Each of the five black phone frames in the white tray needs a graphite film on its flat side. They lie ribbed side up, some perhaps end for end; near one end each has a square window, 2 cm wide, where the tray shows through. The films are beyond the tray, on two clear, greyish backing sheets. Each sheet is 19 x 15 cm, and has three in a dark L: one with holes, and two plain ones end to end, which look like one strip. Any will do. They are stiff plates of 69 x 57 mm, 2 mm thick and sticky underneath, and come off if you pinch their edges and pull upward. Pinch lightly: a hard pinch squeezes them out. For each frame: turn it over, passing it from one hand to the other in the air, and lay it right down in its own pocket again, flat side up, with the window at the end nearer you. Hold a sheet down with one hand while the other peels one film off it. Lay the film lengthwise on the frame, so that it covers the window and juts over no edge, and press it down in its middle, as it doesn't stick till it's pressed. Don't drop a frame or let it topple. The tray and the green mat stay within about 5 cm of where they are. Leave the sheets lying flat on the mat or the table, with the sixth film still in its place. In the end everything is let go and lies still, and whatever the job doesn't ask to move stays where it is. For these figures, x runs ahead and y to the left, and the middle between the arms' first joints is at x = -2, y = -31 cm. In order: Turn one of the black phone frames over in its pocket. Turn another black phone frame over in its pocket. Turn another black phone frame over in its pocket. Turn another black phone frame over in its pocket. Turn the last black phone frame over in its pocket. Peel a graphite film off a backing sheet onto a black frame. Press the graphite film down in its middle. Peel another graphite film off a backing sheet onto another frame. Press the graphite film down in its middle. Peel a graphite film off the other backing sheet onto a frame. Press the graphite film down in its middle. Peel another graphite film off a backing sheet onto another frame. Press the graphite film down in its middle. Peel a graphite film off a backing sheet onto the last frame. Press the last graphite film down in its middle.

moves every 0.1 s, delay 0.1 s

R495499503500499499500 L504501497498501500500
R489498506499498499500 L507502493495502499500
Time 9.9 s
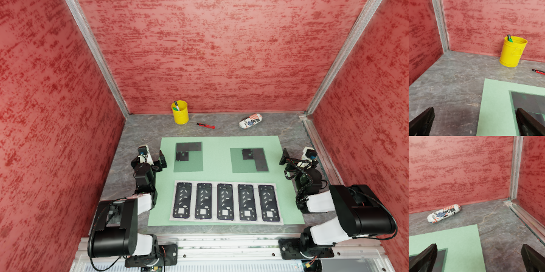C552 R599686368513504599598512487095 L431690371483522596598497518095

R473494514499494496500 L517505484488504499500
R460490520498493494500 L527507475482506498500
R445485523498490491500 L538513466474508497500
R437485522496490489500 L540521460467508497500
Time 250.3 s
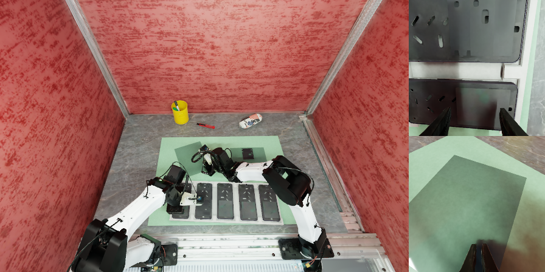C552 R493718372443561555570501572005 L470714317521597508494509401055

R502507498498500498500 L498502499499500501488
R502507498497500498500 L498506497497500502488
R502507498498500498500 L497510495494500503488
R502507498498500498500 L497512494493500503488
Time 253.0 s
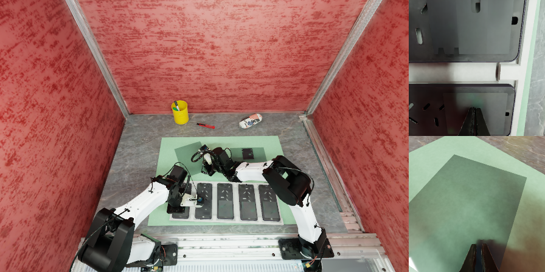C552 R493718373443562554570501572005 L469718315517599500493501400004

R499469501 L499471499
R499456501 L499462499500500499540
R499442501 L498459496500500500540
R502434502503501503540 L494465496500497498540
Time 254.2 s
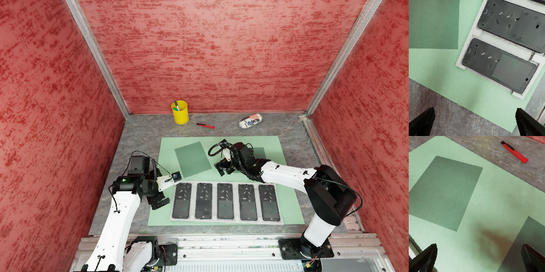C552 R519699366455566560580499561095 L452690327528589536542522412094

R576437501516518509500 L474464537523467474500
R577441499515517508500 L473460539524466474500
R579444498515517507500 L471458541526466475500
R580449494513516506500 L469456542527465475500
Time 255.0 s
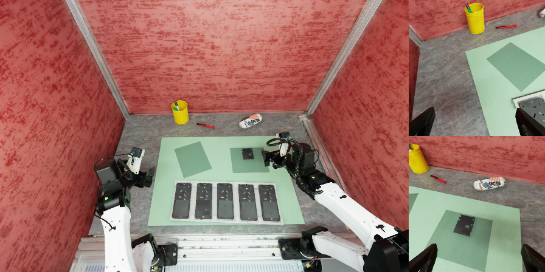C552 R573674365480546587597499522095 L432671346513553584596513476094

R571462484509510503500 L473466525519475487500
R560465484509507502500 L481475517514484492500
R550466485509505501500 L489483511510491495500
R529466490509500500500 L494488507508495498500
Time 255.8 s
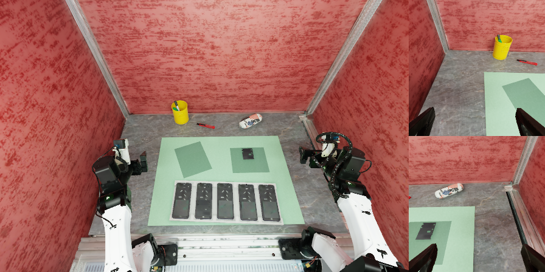C552 R606666360498541591600504501095 L424663353497537593600500503094

R497471498509497497500 L500495502
R498471498509498497500 L500496501
R499471498509498497500 L500498500
R499474498508499497500 L501499500
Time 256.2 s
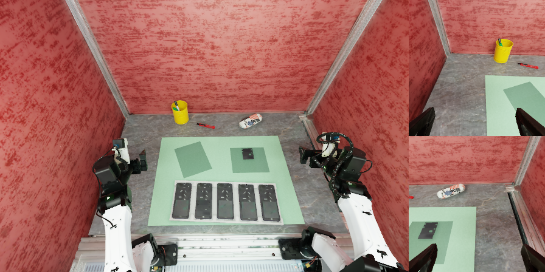C552 R606665359496540592600504502095 L423662354496534594600501504094

R499483499505499498500
R499493500
hold
hold
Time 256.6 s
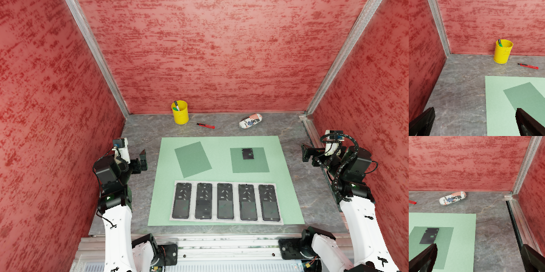C552 R605659359496534594600502504095 L424661354496534594600501504094

hold
hold
hold
hold
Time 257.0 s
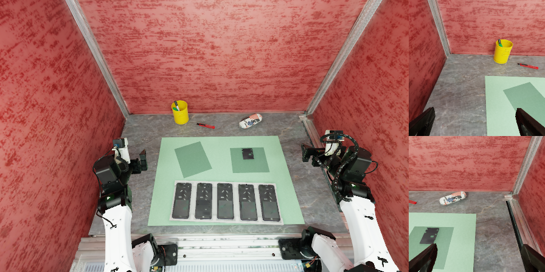C552 R605659359496534594600502504095 L424661354496534594600501504094

hold
hold
hold
hold
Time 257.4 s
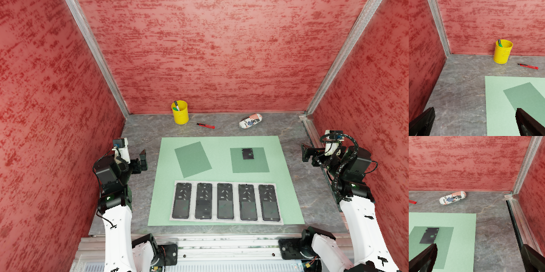C552 R605659359496535594600502504095 L424661354496534594600501504094

hold
hold
hold
hold
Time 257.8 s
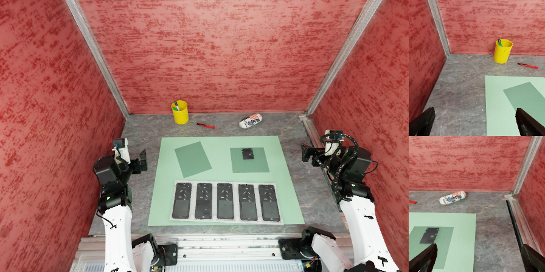C552 R605659359496535594600502504095 L424661354496534594600501504094

done
